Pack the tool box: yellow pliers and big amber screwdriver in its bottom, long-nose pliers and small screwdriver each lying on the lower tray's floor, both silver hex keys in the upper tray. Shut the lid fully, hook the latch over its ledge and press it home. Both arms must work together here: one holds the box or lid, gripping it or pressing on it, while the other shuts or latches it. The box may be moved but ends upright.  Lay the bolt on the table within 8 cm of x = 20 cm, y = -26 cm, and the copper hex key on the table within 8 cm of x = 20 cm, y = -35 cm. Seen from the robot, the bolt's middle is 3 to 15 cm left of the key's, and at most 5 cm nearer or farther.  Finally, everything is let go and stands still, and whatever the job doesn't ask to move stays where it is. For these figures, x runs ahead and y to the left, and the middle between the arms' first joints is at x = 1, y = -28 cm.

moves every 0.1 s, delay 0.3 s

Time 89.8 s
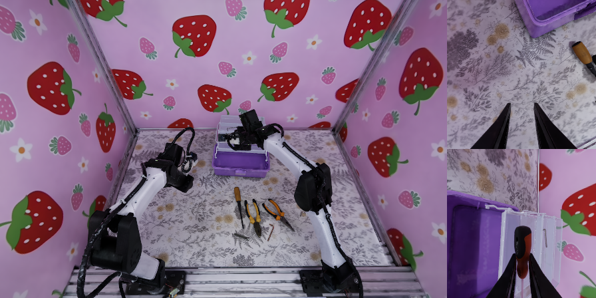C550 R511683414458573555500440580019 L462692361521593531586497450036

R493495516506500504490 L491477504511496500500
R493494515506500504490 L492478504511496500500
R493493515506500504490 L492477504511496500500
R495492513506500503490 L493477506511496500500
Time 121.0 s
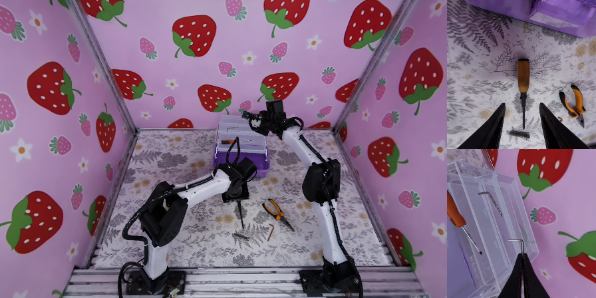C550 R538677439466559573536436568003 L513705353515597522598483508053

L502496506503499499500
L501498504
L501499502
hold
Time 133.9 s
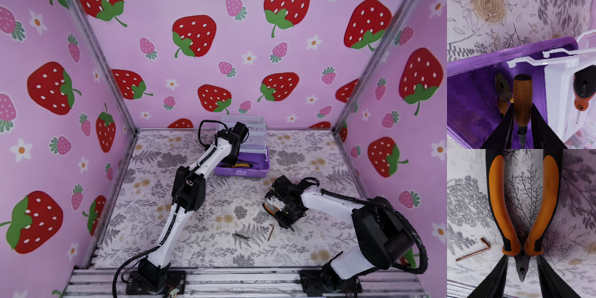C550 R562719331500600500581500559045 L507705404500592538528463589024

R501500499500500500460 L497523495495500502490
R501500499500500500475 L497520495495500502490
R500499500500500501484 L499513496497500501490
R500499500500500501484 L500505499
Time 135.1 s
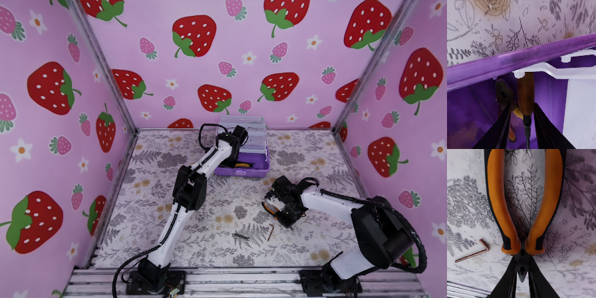C550 R562719331500600500581500559016 L507711404499594535528466590034

L499500497
L499500497
L499500498
L499500498
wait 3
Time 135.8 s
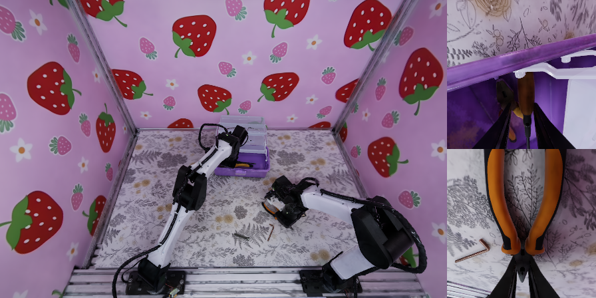C550 R562719331500600500581500559016 L507711403499594535528467590034

hold
R500480500 L500482499502500499500
R500462500 L499462499505500497500
R496444508502504502490 L499440498508500495500
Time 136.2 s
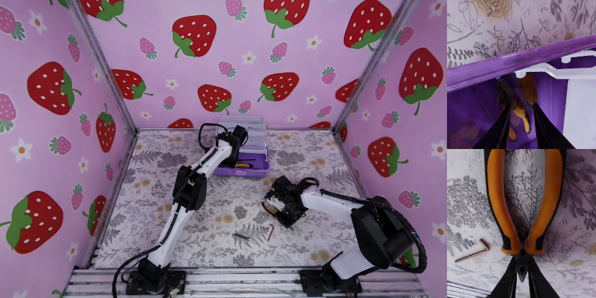C550 R562719331500600500581500559016 L507711403499594535528467590034

R492435516505508504490 L500419498513500493500
R494454511503508503490 L503427502514500493500
R493471512503513502490 L499432501514505494500
R491483516502518502490 L493445497512509497500
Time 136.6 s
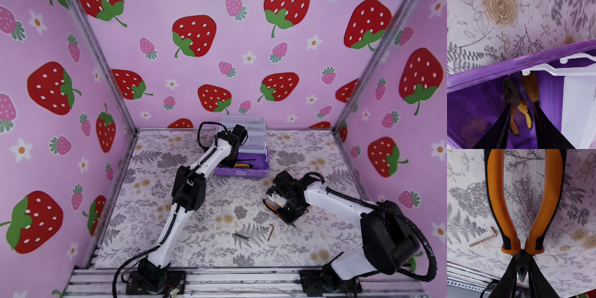C550 R562709332500600501582500558016 L505707401498594533528468591034

R491487517503516503490 L494462497510509499500
R485486527506518504490 L493470496510514501500
R484486530507521505490 L490476497510518502500
R480484537508524505490 L485482493508522504500
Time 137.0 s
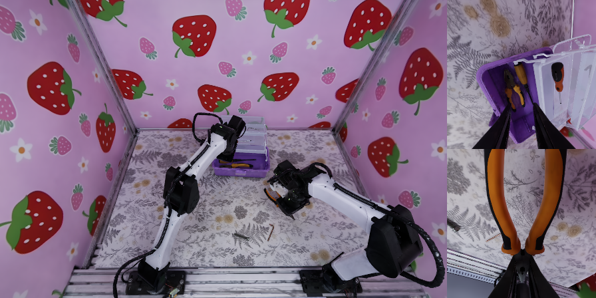C550 R560699336498600504588500548016 L503690398502592539531462587034

R479482542510526506490 L483480495509525504500
R479482542510527506490 L484478496510526504500
R479483542510527507490 L485479494511527505500
R478484542510527508490 L486480494511528505500
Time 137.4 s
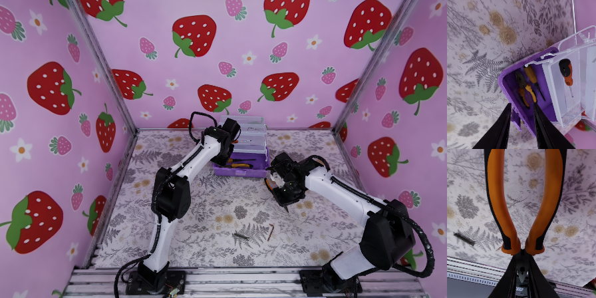C550 R556695343496600508595501530016 L498690391503593537547466581034

R477484543511527508490 L485482493511528505500
R477485544511527509490 L484483495511528505500
R476485545512527510490 L484484495511528505500
R476485546512527511490 L484484495511528505500
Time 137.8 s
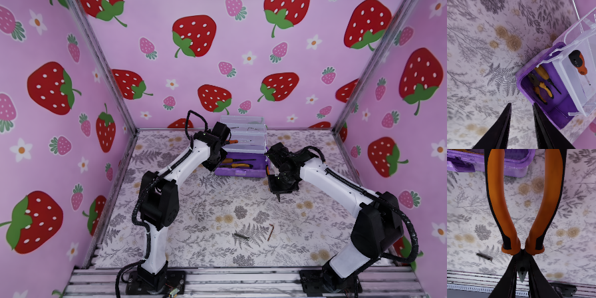C550 R552691353494599515600505505016 L490689384505593535568471567034

R476485547512527511490 L484484494511529505500
R475485547512527512490 L484485493511529505500
R475485548513527512490 L484485493512529505500
R475485547513527513490 L484486493512529505500
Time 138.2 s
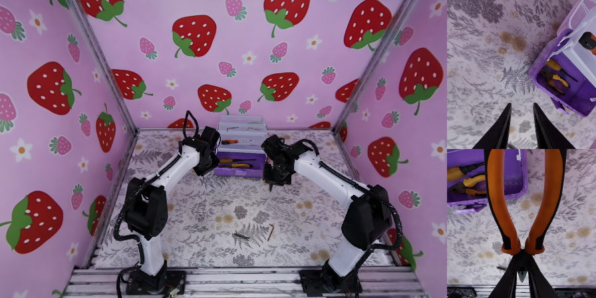C550 R547688362493597521597512481016 L482689378507594534585477547034

R475484548513527513490 L484487493512529505500
R475484549513526514490 L484487494512529505500
R475484549513526515490 L484488494513529505500
R476484548513526515490 L484489493513529505500
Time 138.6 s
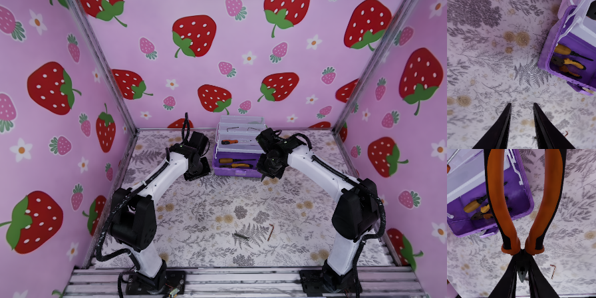C550 R541686372491595529588521458016 L474689370510594532596482523034

R476485548513526515490 L483489493513529506500
R475485549513525516490 L483489494513529506500
R475485549513525517490 L483490494514530506500
R475486549512525518490 L483491493513529506500
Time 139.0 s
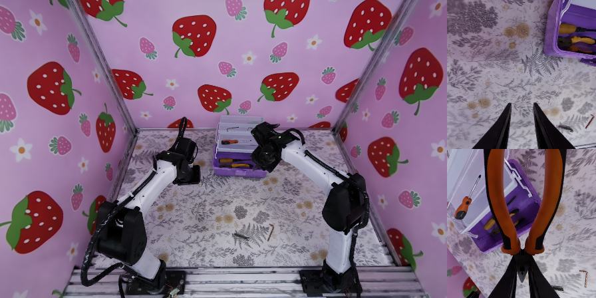C550 R536685382489593536572532439016 L467689363512594531599488497034

R476486549513525518490 L484491493513529506500
R476486549513525518490 L492490501512522503500
R477486548513524518490 L498492505510515501500
R481485539512518514490 L504492509509509500500
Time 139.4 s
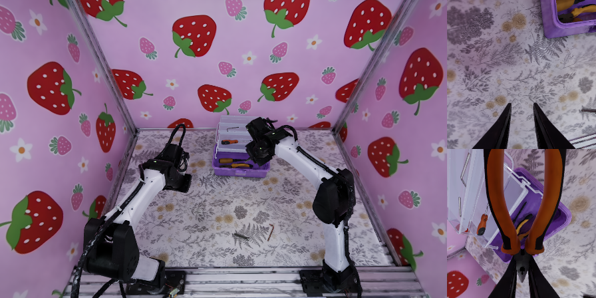C550 R531685392486590542552543426016 L459689357514594532596495472034

R482484536512516513490 L504493510508505499500
R483484534512515513490 L504493510508503498500
R482483535512515512490 L504492511508502498500
R484485531511512510490 L503492511507501498500
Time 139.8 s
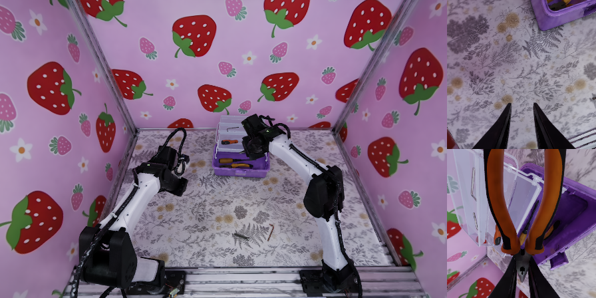C550 R527685401485586548530551419016 L457689355516593532591498458034

R486485528511510509490 L502492511507500499500
R488486525510509508490 L501495508505500499500
R488485526511509507490 L501497505503499499500
R487485527511508507490 L500499502
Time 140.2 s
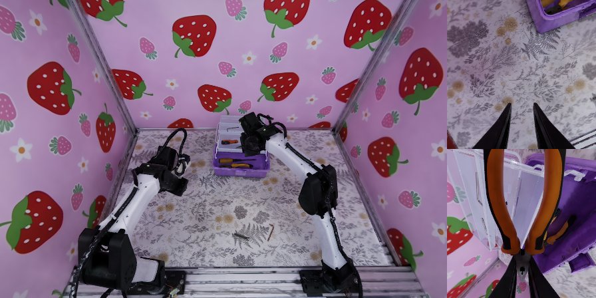C550 R524685406484584552516554417016 L457688356518592535590499456034

R488485525511508507490
R488486524511508507490
R489485522511507506490
R490484521511505505490
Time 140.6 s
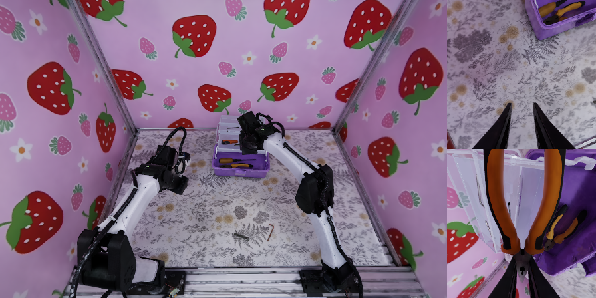C550 R522685409484583554507556417017 L458687358519590538590500456034

R491484519510503504490
R492483518510502503490
R492484517510502503490
R493486516509502502490
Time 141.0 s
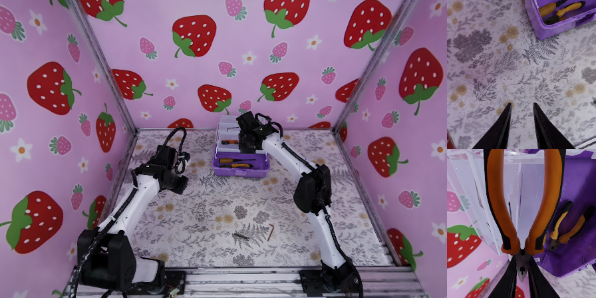C550 R522686411484582555501556417017 L458687358519590538590500456034

R493488514508501502490
R494490511507501502490
R496493507505500502490
R498496504503500501490
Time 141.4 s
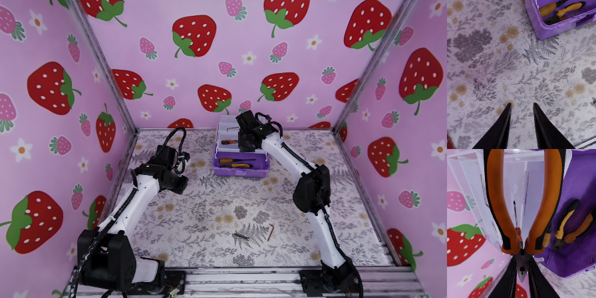C550 R521684413484580559500559419017 L457687358519590538590500457034

hold
hold
R501502498
R501502497
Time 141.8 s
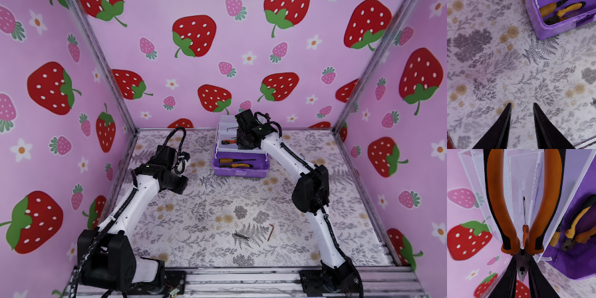C550 R519681416483576563498564423017 L457687358519590538590500457034

R501502497
R501501498
R501497499
R500496499
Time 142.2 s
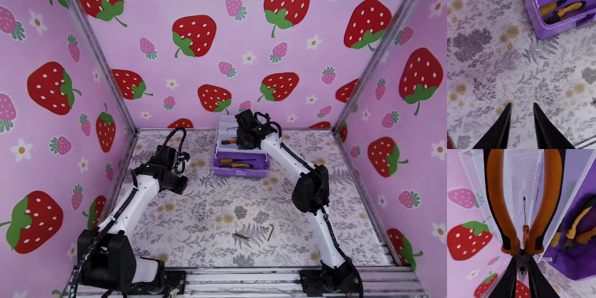C550 R519682415483576563498564423017 L457687358518591538590500457034

R500496499
R500496499
R500496499
R500496499
R500496499
R500496499
R500496499
R500496499
R500508504 L514504504505499502537
R501519508 L528507508510498504537
R501521509 L528506510511497504520
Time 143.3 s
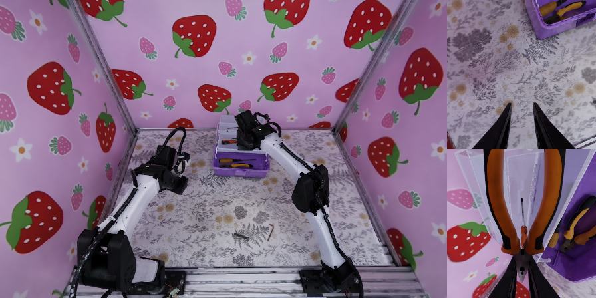C550 R519683415484576562498563422017 L457687358518591538590500457034

R501523509 L531500517517495504500
R499521509 L530496524521492504500
R499521509 L529496524521491504500
R499522507 L534496524522491502500
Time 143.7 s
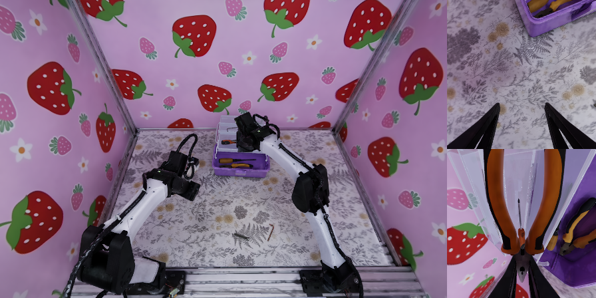C550 R519686415484577562499563422017 L465692356517590539589503455070

R499522507 L534498527524489501500
R500522507 L530500525521490500500
R500518506 L532500525522489498500
R500514506 L534496527525488496500
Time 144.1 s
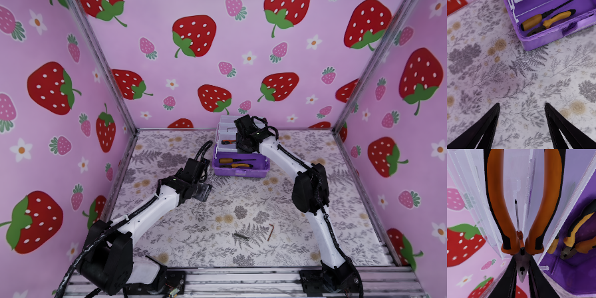C550 R519689416484576563500564423017 L476694359512584553590513459070

R500513505 L531494523523490495500
R501514505 L533495523523490493500
R501514504 L535492525524489490500
R501514504 L530491522521490491500
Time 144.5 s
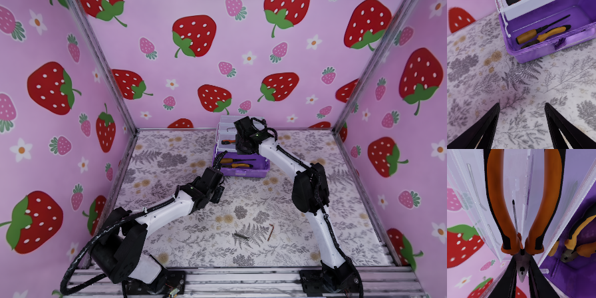C550 R519691417483575563499564423017 L487699362509575566592520465070

R502514503 L533493519522490489500
R501514502 L535491520523489486500
R501513501 L529491517520491488500
R500510500498501499514 L532492517520491486500
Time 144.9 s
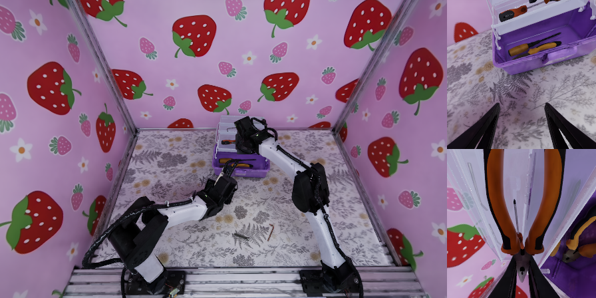C550 R519691417482575564499565424017 L497702366509564577594520473070

R499505500499501500510 L535488519522490483500
R500505499499501500509 L529487516518491485500
R500503499 L531485515518492484500
R500502498 L531479516519492483500
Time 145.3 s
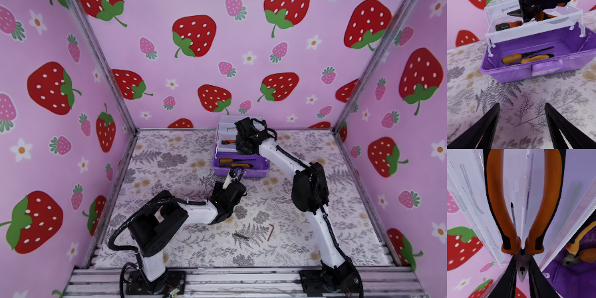C550 R519693418483575563499564423022 L506705370509552585597515481070

R501487497 L526480515517493485500
R502472496 L516483509512494490500
R502463496500501500500 L507482506509495493500
R503455493502500500500 L505481506507495494500
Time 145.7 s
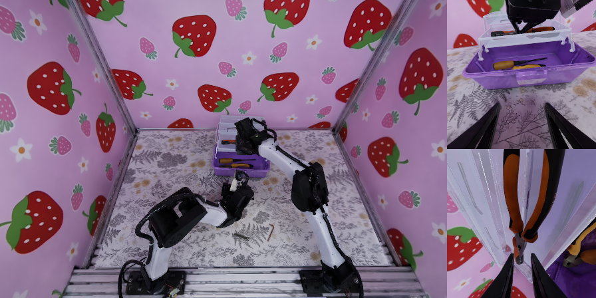C550 R519694418483575564499564423027 L515707373510540591599507486070

R506457489503499499500 L505484504506496495500
R508454486503499498500 L505486504505497496500
R507455488504499499500 L504490502504498497500
R511449493509494494500 L502495501503499498500
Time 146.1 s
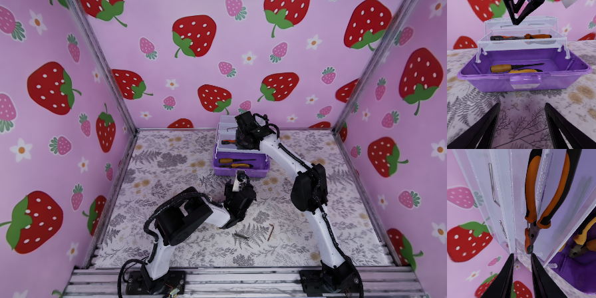C550 R518685419482574565497566425027 L517706374509535593599503489070

R516448497512490488500
R520453501513486483500
R523461503512485480500 L500503499
R525467505512484478511 L500503499
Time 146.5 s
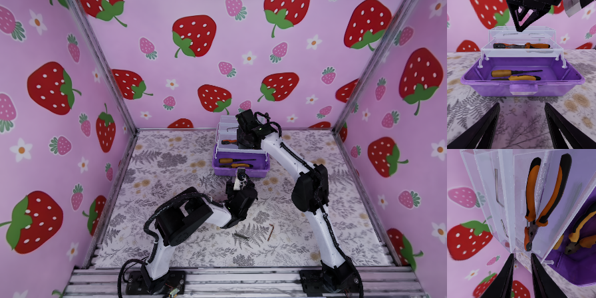C550 R520681417483574565502566425027 L518702375508531595600500491070

R527468506512484477511 L500502499
R526468506512483476507 L500502499
R524467506512483476500 L500502499
R523468506511483476500 L500502499
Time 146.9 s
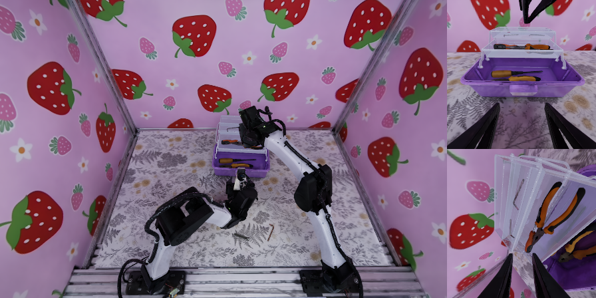C550 R524677419485572568525569432034 L518702375508530595600499491070

R523470505510483476500 L500502499
R523472506509483476500 L500502499
R523472506509484476500 L500502499
R523474506508484476500 L500502499
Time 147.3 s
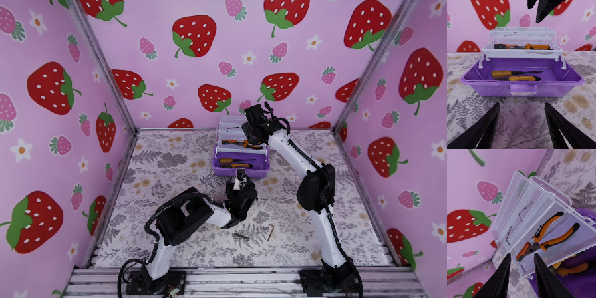C550 R530676422490571569551564442037 L518703375508530595600499491070

R523476506507484476500 L500502500
R522478507506484475500 L500502500
R522481508506484475500
R522486508505484475500
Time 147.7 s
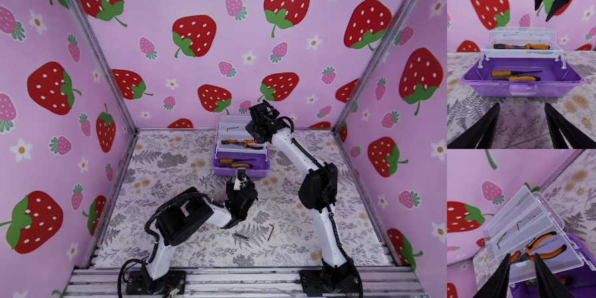C550 R536676424494571570572552454037 L518703375508530595600499491070

R522495508504484474500
R520499508503485476500
R518503508503486478500
R515501507503488481500
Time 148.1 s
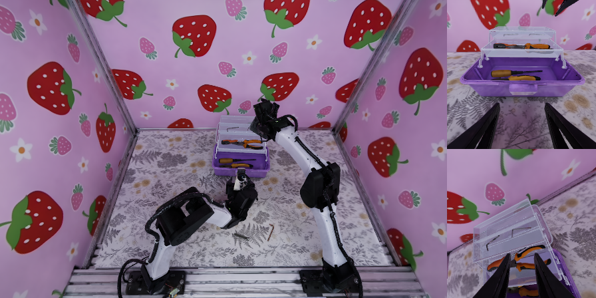C550 R542675427499569572588535468037 L518703375508530595600500491070

R510498505503491487500
R508494505503493489500
R508493505504494491500
R509495505504494491500
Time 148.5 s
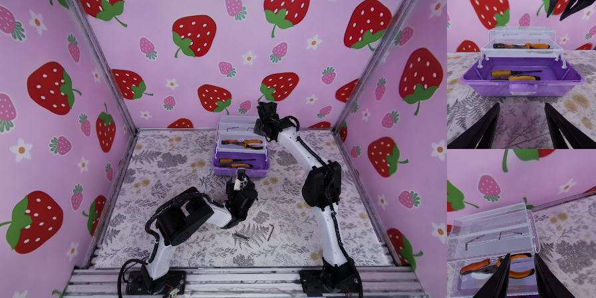C550 R547678429503570572597516481037 L518703375508530595600500491070

R510497505503495491500
R510494505503495491500
R508489505504496492500
R506490504504497495500
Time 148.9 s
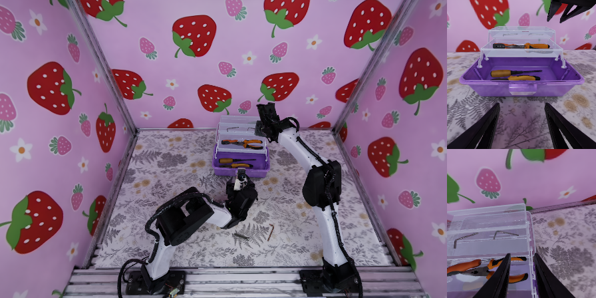C550 R548681430504569572599507488037 L518703375509530595600500491070

R504491502503499497500
R504492501503500498500
R504490501
R503490501
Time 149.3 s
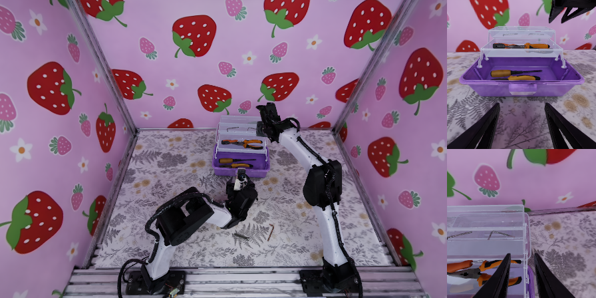C550 R550681431505568573600501492037 L518703375509531595600500491070

R503489500
R502489500
R502490500
R501489499
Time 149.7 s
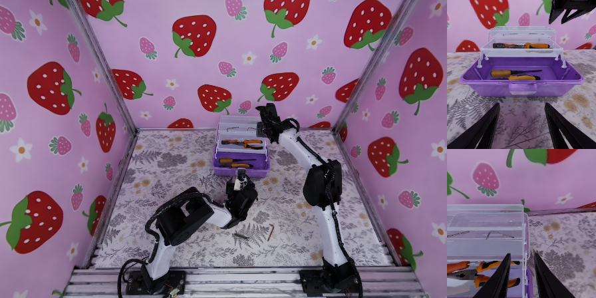C550 R550681431506568573600499493037 L518703375509531595600500491070

R500489499
R500490499
R500493499
R500497500
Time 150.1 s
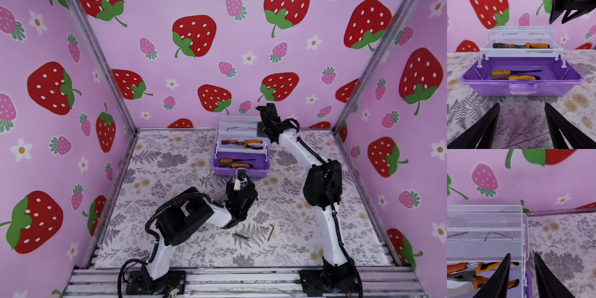C550 R551681431506567574600499492037 L518703375509531595600500491070

hold
R499503500
R500503500
R500503500
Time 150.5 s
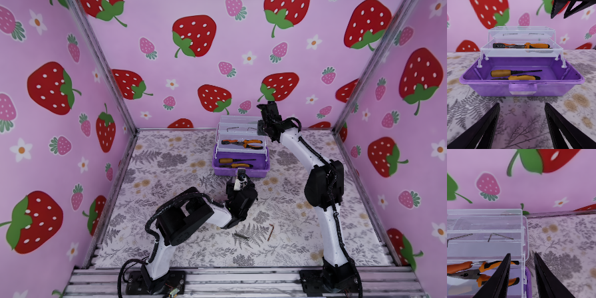C550 R551678431506566575600500492037 L518703375509531595600500491070

R500503500
R500503500
R500503500
R499503500
R500503500
R500503500
R500503500
R500503500
R500510506 L501504510
R500518513 L502509521499499500500
R500525519 L504511528
R499532525 L504507533499499499500
R497534524499498500500 L504501522
R496531523 L506497512
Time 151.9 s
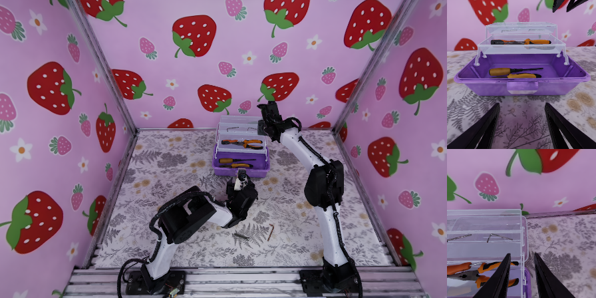C550 R551679432506566575600500491037 L518706377508532594600501491070

R495519516500497501500 L505496504
R494511511501497501500 L504495503
R494509506 L505495503
R494508505 L505495503
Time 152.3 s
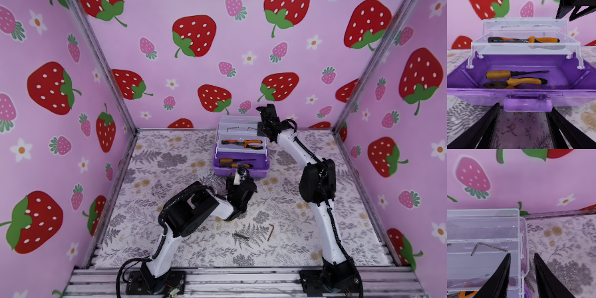C550 R553688438508567574600499491037 L518709384506534594600501493070

R494509504 L504495502501501499462
R494509504 L502497501501501499462
R495508504 L500499500501500500480
R496507502 L500499500501500500488
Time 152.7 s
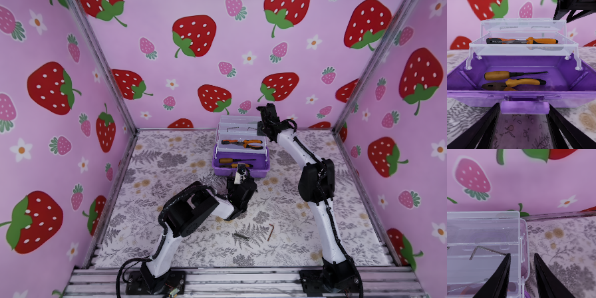C550 R553688439507566575600500491037 L519708384507533594600501492061

R498507500 L500499500501500500488
R499506498 L500499501501500500488
R500506498498500500463
R500506498498500500463
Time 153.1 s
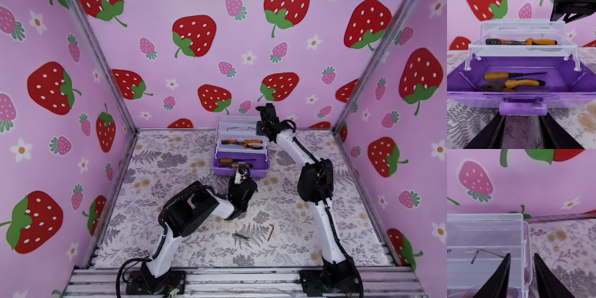C550 R551688441505565576600501493037 L519708384508533594600500492045

R501506498498500499483
R501507497
R501507497
R501506497
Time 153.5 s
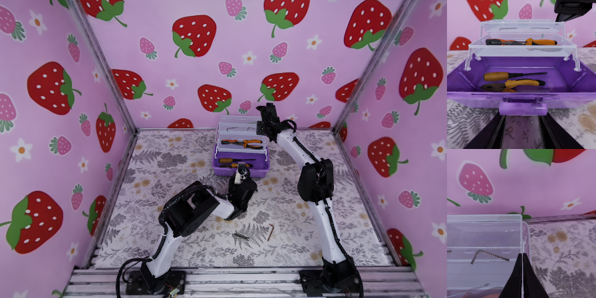C550 R552688441505565576600501493002 L519708384507533594600500492045

R501506497 L500501502
R501506497 L500503503502500500490
R501498493 L501503503
R501489488 L501502502
R500481483 L500502500
R500474477 L500502500
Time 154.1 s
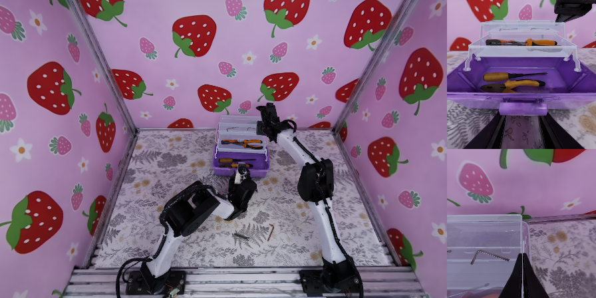C550 R552688441505565576600502493002 L519708385507531595600500492045

R499471469 L501502500
R499468462 L500502500
R498471457 L500502500
R497476456 L500502500
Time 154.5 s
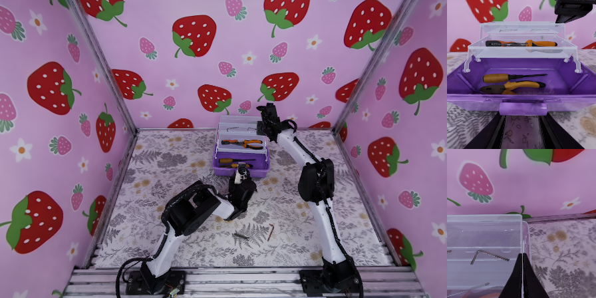C550 R552687440505565576600502493002 L519708385508530595600500492045

R497482456 L500502499
R497488456497500498498 L500502500
R497494456497500499498 L500502500
R497499457497500499498 L500502500
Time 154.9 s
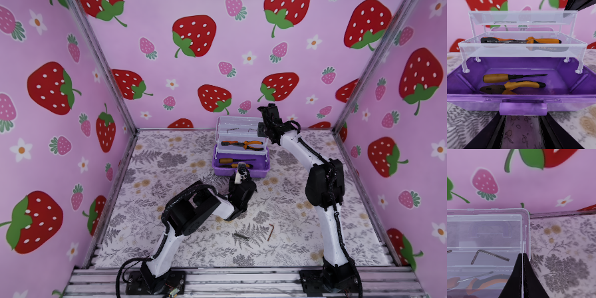C550 R551682431504565576600502493002 L519708385508530595600500492045

R497504458497500498498
R497508460497500499498
R497508469497500498498
R497510472497500498498
